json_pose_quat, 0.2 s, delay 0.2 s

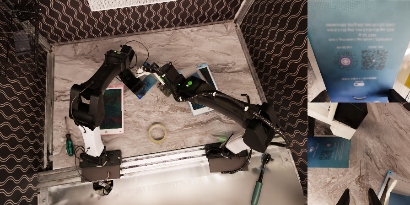R 326 -26 153, 57 23 -79, 64 -73 24, 25. L 318 99 81, -24 -38 -89, -73 -53 42, 75. Camera -25 36 918, 31 -1 -95, -7 -100 -2
{"right": {"position": [0.326, -0.026, 0.153], "rotation": [0.003, 0.871, 0.369, 0.323], "gripper": 0.025}, "left": {"position": [0.318, 0.099, 0.081], "rotation": [0.230, 0.875, -0.426, -0.027], "gripper": 0.075}}

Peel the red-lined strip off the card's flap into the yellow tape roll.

{"right": {"position": [0.335, -0.024, 0.143], "rotation": [0.004, 0.872, 0.368, 0.324], "gripper": 0.026}, "left": {"rotation": [0.230, 0.874, -0.426, -0.027], "gripper": 0.065}}
